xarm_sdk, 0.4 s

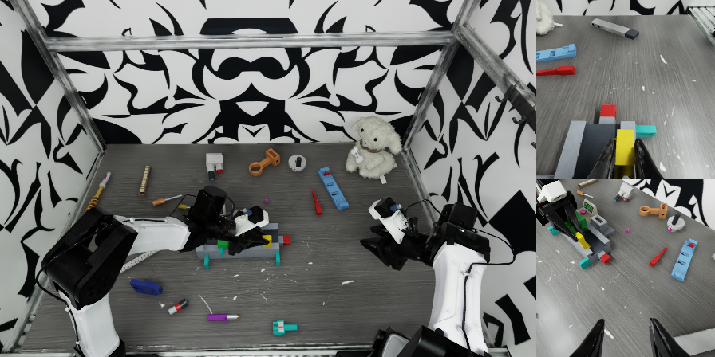R 243 -292 196, 56 58 -59, 73 -68 1, 40. L 300 -39 89, 5 -87 -48, -100 -4 -2, 14. Camera -130 -47 861, 64 -1 -77, -1 -100 0
right.set_servo_cartesian([243.2, -292.3, 196.0, 178.8, -53.7, 47.9])
right.set_gripper_position(384)
left.set_servo_cartesian([300.2, -39.3, 89.1, -177.7, -61.1, -89.6])
left.set_gripper_position(135)

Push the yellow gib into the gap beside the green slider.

right.set_servo_cartesian([243.2, -292.2, 196.2, 178.8, -53.7, 47.9])
right.set_gripper_position(374)
left.set_servo_cartesian([301.2, -30.4, 87.1, -179.1, -61.0, -88.2])
left.set_gripper_position(0)
